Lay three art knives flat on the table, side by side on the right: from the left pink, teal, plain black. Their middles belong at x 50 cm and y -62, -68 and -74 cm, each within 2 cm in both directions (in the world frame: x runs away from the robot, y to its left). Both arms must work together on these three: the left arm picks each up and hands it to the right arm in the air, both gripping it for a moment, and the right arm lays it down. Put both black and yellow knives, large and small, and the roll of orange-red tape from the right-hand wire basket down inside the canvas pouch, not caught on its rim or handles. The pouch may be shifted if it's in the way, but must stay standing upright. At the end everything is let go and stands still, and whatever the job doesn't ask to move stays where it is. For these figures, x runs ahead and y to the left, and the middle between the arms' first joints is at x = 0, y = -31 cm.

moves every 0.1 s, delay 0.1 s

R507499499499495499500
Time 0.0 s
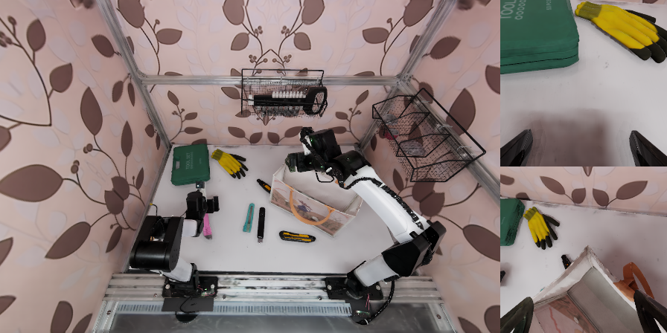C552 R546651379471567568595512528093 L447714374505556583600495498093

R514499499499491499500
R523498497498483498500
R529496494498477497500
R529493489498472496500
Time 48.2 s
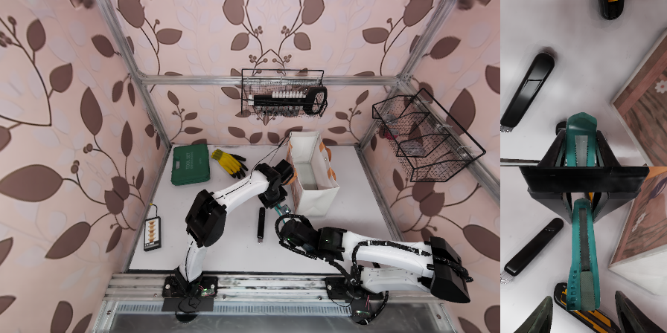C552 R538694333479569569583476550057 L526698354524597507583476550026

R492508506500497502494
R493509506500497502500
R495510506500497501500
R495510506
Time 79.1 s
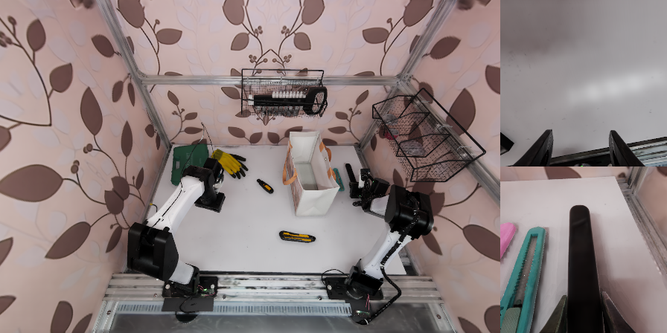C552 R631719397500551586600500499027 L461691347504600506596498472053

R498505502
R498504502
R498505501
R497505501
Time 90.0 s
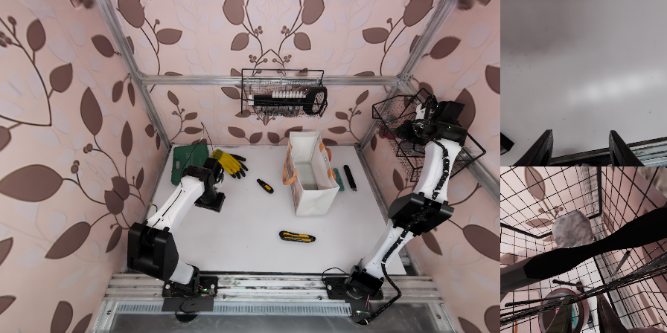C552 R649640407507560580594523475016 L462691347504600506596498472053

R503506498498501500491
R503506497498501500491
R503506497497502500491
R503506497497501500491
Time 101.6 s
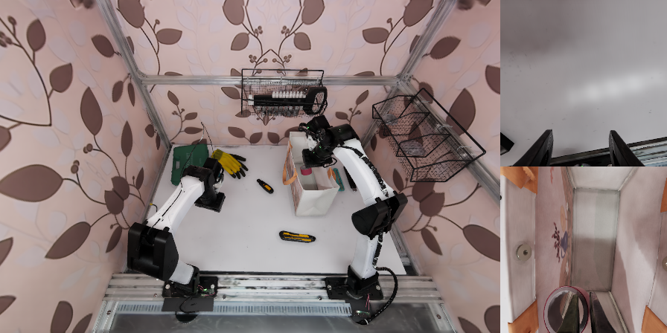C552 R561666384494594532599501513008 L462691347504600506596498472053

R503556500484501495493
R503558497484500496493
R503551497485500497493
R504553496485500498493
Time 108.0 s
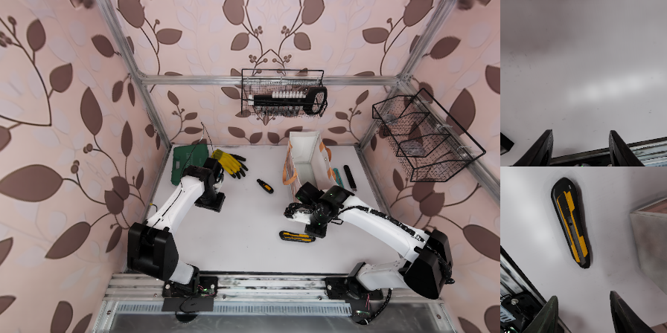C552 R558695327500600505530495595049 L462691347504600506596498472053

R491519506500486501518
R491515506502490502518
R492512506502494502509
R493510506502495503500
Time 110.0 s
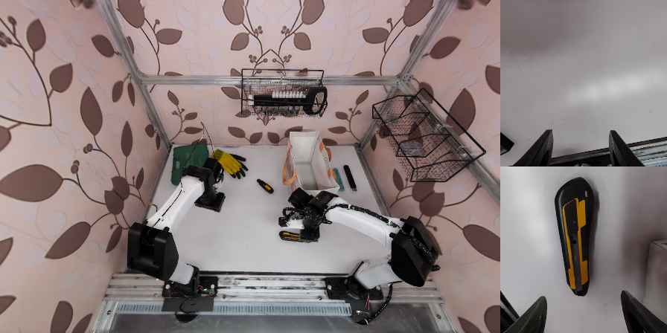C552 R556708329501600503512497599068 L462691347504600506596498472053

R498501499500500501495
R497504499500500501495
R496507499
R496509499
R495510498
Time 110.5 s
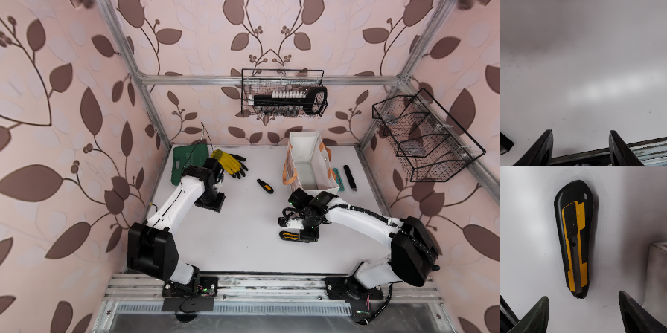C552 R555709329499600503512497599064 L462691347504600506596498472053

R494511498
R494511498
R494511498499499499500
R494510498
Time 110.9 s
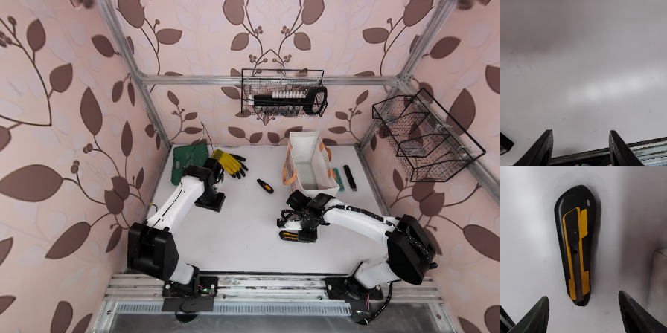C552 R553711329499600503512497599064 L462691347504600506596498472053

R495511498
R495511497
R495511497
R496509498
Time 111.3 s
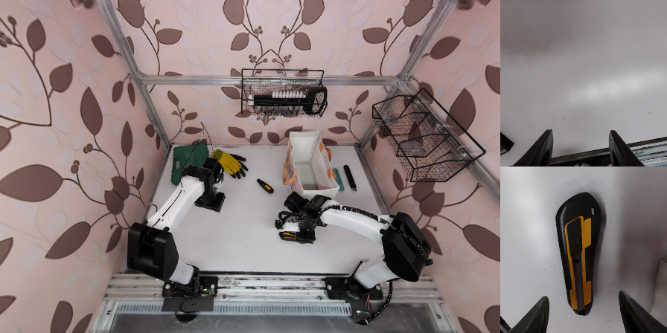C552 R552713328500600503511497599064 L462691347504600506596498472053

R497509499
R498510499
R499512498
R499513498
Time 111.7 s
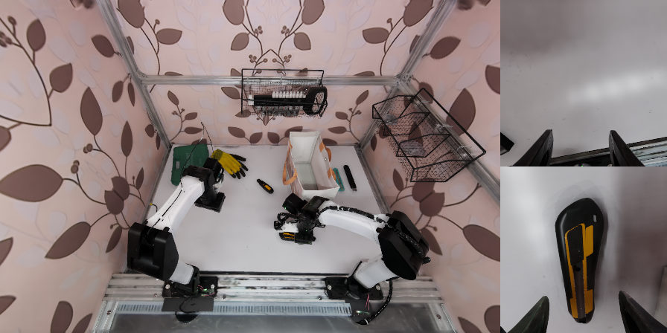C552 R551716328500600503511497599064 L462691347504600506596498472053

R499512498
R499512499
R499512499
R499512499
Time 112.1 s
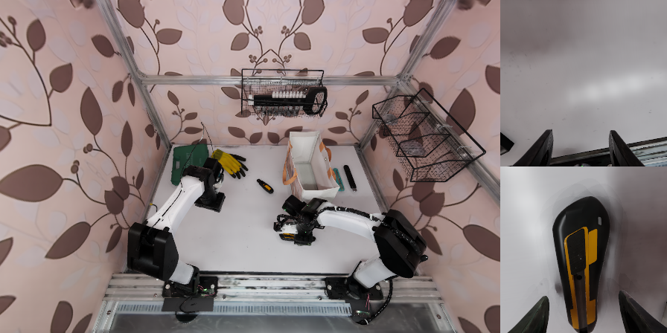C552 R551719328500600503511497599064 L462691347504600506596498472053

R499512499
R499512499
R499512499
R499512499
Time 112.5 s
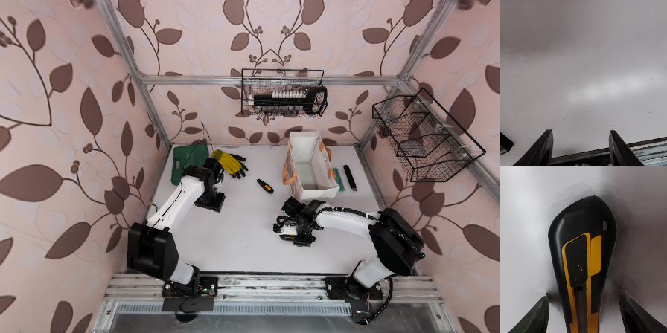C552 R551722328500600503511497599064 L462691347504600506596498472053

R499510499
R500500500500500500500
hold
R500499500
R499498501
R499497501
R499497501
R499498501500500500460
R499497501501500500460
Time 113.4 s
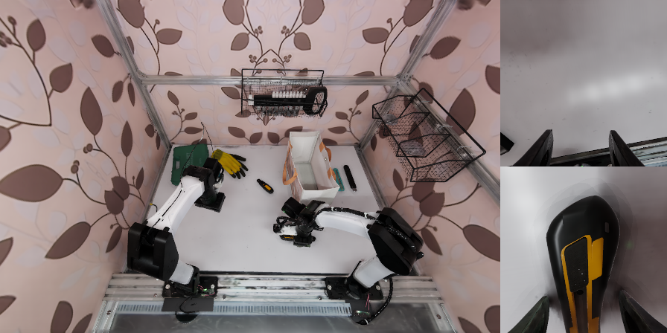C552 R551722328500600502511498599054 L462691347504600506596498472053

R499497501501500500460
R499498502501500500469
R499498502501500500469
R499498501501500500469
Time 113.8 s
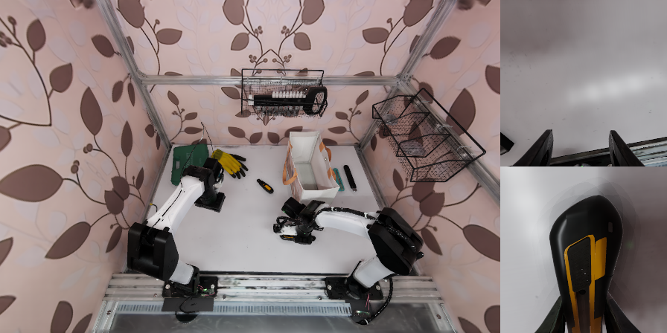C552 R551722328500600502511498599033 L462691347504600506596498472053

R499498501
R499498501
R499483501
R499469501501501501490
R497449501503505503490
R498438499504510505490
R498436496505516506490
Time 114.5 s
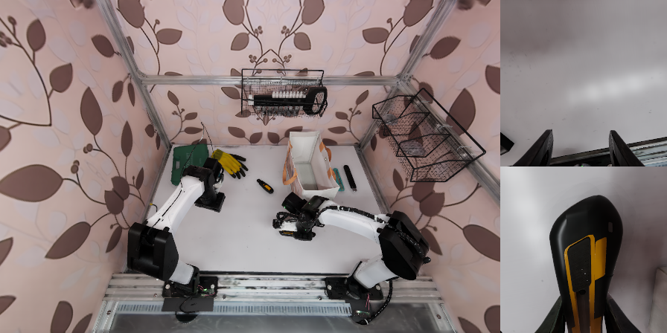C552 R549709330495600507515494599033 L462691347504600506596498472053

R498438494504520506490
R499441495504523507490
R500442499505525507490
R503440505506526509490
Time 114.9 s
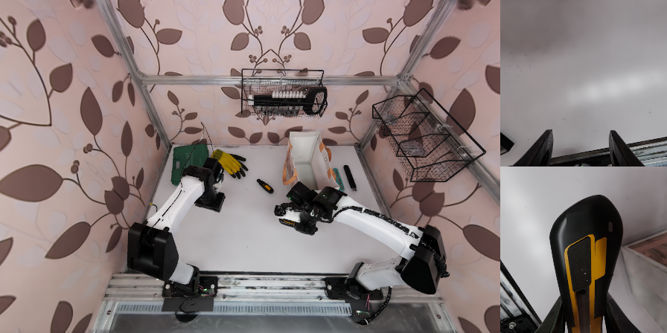C552 R546690330488598514531490595033 L462691347504600506596498472053

R504438510506526510490
R507436518507526511490
R510436523507525511490
R515439531506525511490
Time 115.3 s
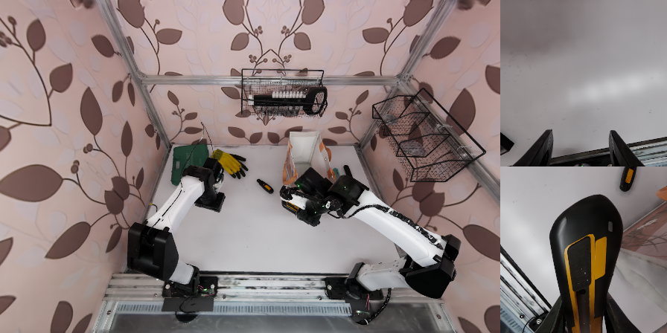C552 R546665334478594527556489582033 L462691347504600506596498472053

R516443536505525511490
R516456544504525509490
R515466549503524509490
R513479550502522508490
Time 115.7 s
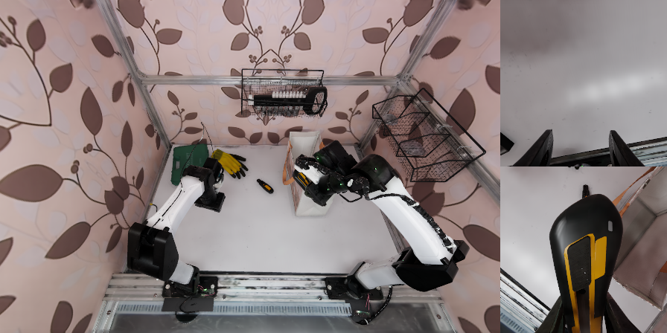C552 R551647344475589539574491567033 L462691347504600506596498472053

R511487550502520507490
R507492546502518507490
R506495547502517507490
R507497550503517508490
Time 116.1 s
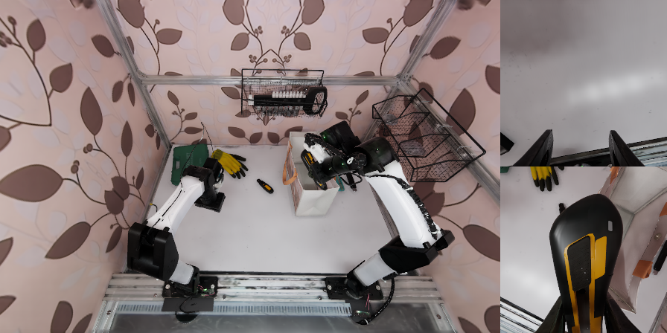C552 R555642360479586546588495548033 L462691347504600506596498472053

R508499552504518508490
R507501554504518507490
R505501555505517507490
R504501554506515507490
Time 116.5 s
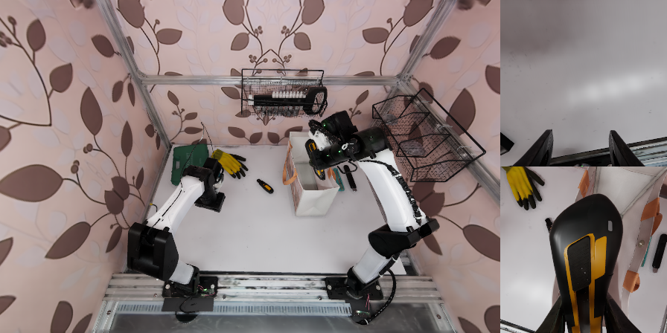C552 R558642370483586549594500534033 L462691347504600506596498472053

R505502548506514506490
R504499535506510504490
R503498532506508504490
R504498530506508503490
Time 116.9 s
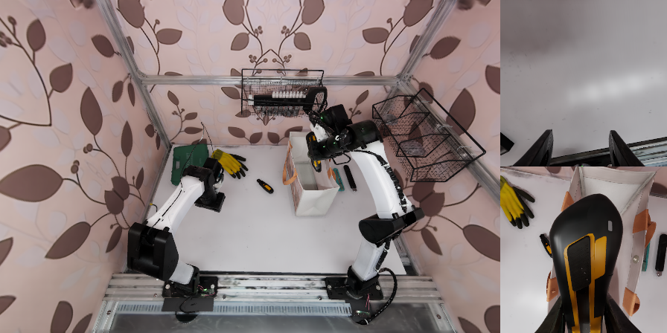C552 R559644380485585551597504523033 L462691347504600506596498472053

R505499532506508503490
R504501531505507502490
R504502529505507501490
R504501526505506501490
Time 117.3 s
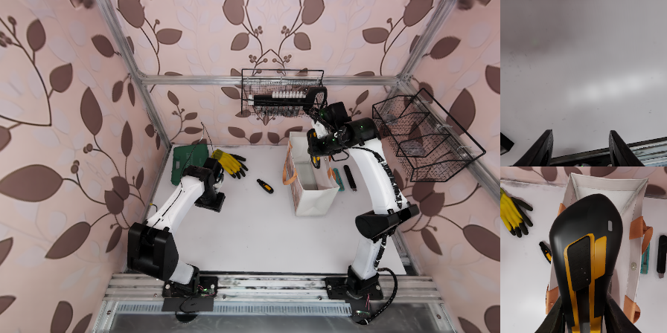C552 R560644385486584553598506518033 L462691347504600506596498472053

R505501524504506501490
R505500525505506501490
R505501524504506501490
R505503519503505500490
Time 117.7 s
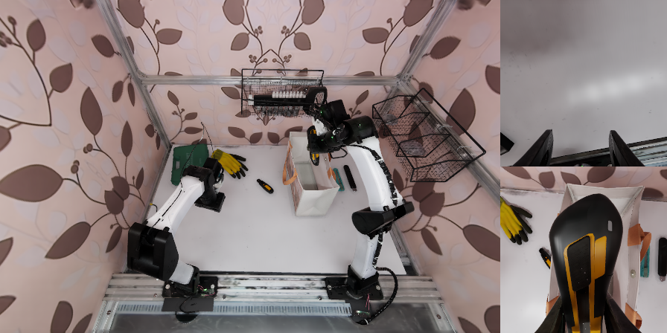C552 R560644388486583554599507515033 L462691347504600506596498472053

R505502517503504500490
R505502514503503499490
R505502514503503499490
R504502514503503499490
R504502514503503499490
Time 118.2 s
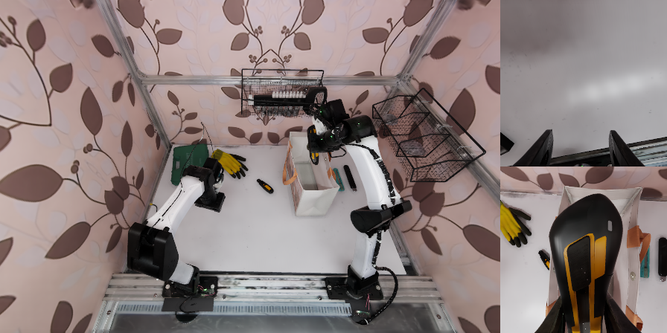C552 R560644389487583554599507514033 L462691347504600506596498472053

R503501513503502500490
R502500511503502500490
R500498507503501501490
R499498504
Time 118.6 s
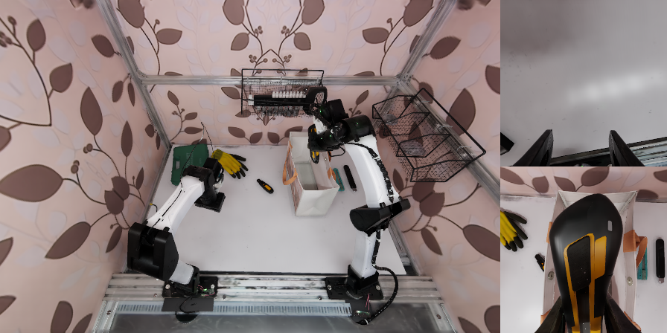C552 R562645392489582556599506512033 L462691347504600506596498472053

hold
hold
R500502498
R500502498
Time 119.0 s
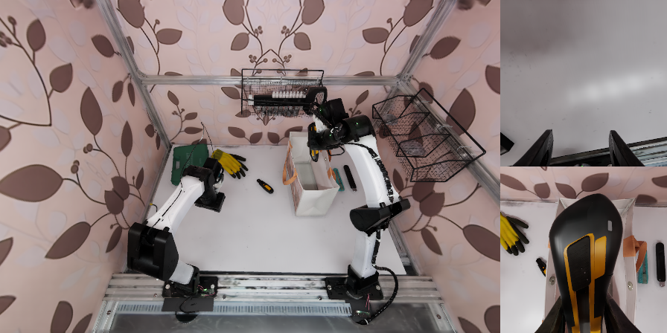C552 R561644393488581558599506511033 L462691347504600506596498472053

R500500498
R500500498
R500499498
R500499498
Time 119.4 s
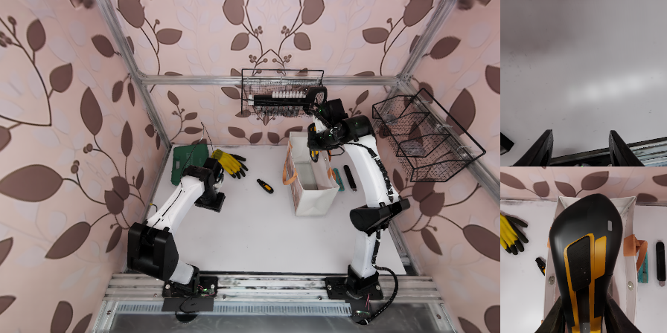C552 R561645393489581557599506511033 L462691347504600506596498472053

R500498498
R500498498
R500498498
R500498498
R500498498
R500498498
R500498498
R501513500496502499490
R501528501493504498490
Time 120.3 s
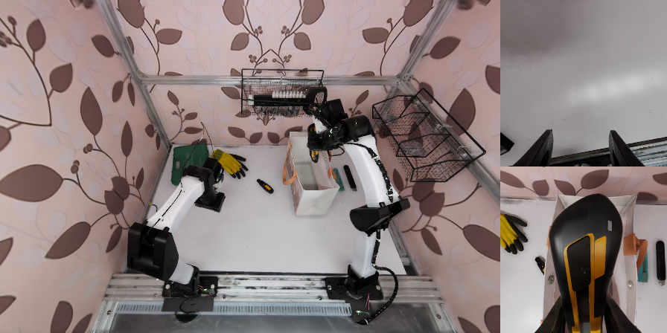C552 R561645393489582557599506511033 L462691347504600506596498472053

R501530501493504498490
R500536503492504497490
R500533505494504497490
R500530507495504497490
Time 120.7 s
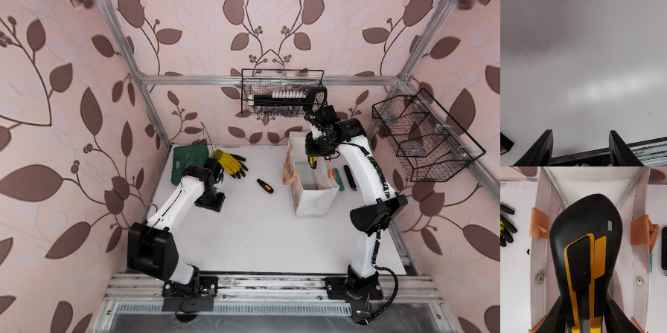C552 R562657392492588547600505507033 L462691347504600506596498472053

R501538506493503497490
R500543507491503496490
R500546507490502496490
R500550507489502496490
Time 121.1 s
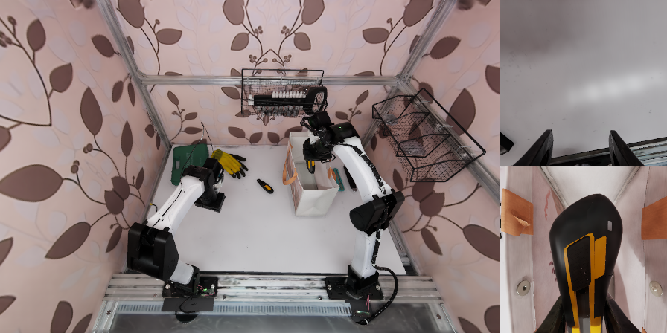C552 R562665392495591541600504505033 L462691347504600506596498472053

R501555506488502496490
R501552505489501496490
R501553505489501497490
R501554505489500497490
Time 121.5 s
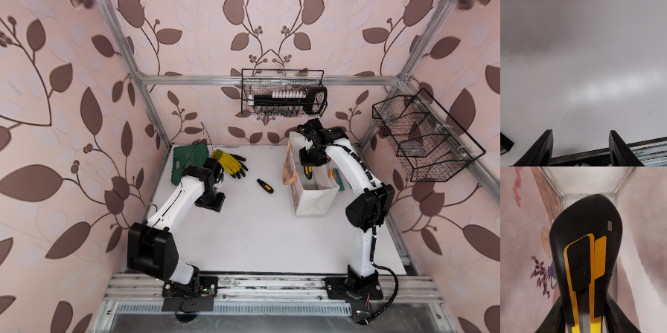C552 R562677393498595532600501503033 L462691347504600506596498472053

R501549505491500498490
R502551505491500498490
R502554504490499499490
R501547504491499499490
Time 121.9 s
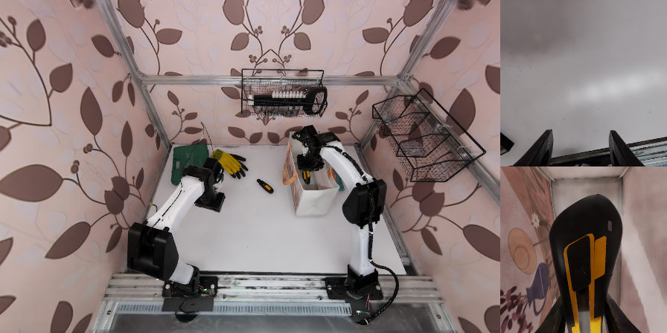C552 R563689394501597525600499502033 L462691347504600506596498472053

R502551503491498499490
R502554502490497499490
R502548500491497499490
R502549500491497499490
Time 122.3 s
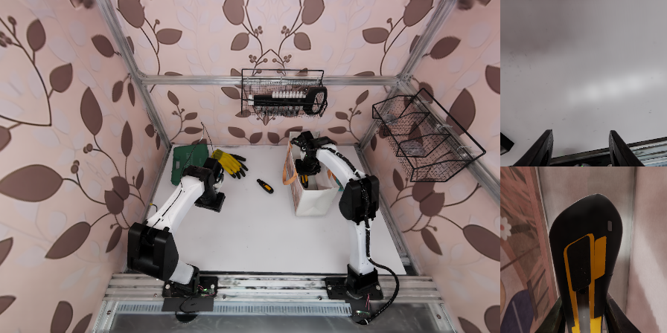C552 R564703397501598518600499502033 L462691347504600506596498472053

R502548499491497499490
R501544498491497499490
R501542497491497499490
R502532495492497499490
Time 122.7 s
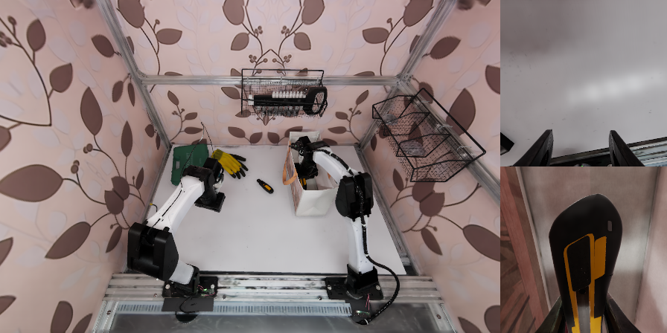C552 R564711398501599514600499502033 L462691347504600506596498472053

R501523494494497499490
R501523494494497499514
R501523494494497498511
R501523494494498498510
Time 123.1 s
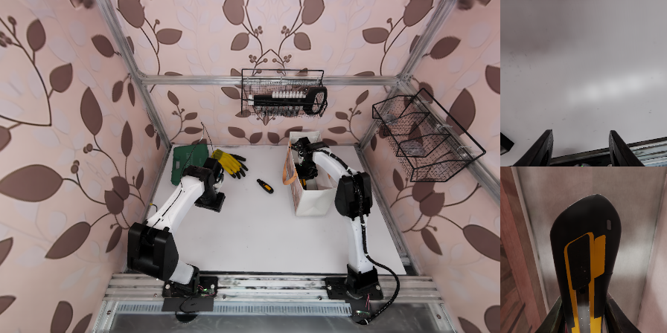C552 R564712398500599514600500503038 L462691347504600506596498472053

R502522493493498498500
R502516493494498499500
R502508494496499499500
R501500496
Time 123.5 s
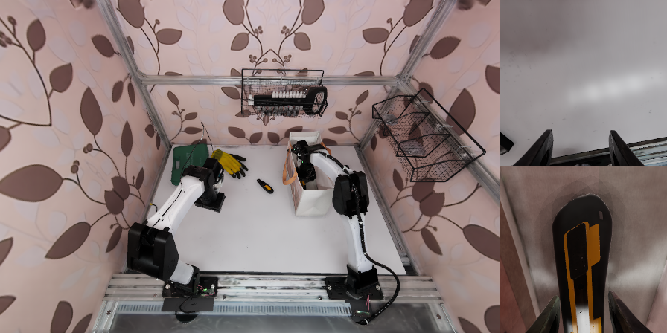C552 R564718397501600509600499505044 L462691347504600506596498472053

R500498498
R499485496501500500500
R499473496504501500500
R497452495508501500500
